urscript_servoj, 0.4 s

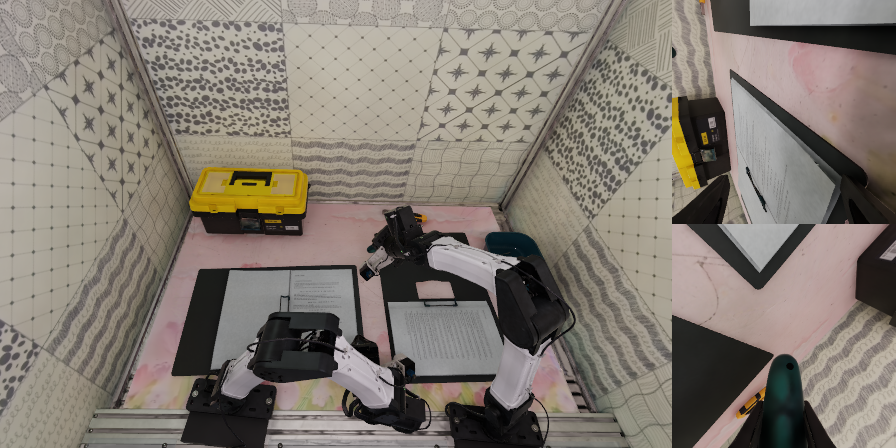R joints 36 105 75 -17 4 -112, 410 -29 131, 58 32 -74, 37 71 60, 26. L joints -93 118 67 -58 -56 -27, 123 9 47, 82 14 -56, -54 -16 -83, 81. Camera -208 67 902, 66 4 -75, 8 -100 3
servoj([0.6197, 1.8378, 1.3039, -0.2921, 0.0752, -1.9598]) # right
rq_move(182) # right
servoj([-1.6254, 2.0657, 1.1706, -1.0138, -0.9728, -0.4719]) # left
rq_move(31) # left

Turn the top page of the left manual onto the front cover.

rq_move(255) # right
servoj([-1.6252, 2.0657, 1.1607, -1.0099, -0.9766, -0.4691]) # left
rq_move(29) # left
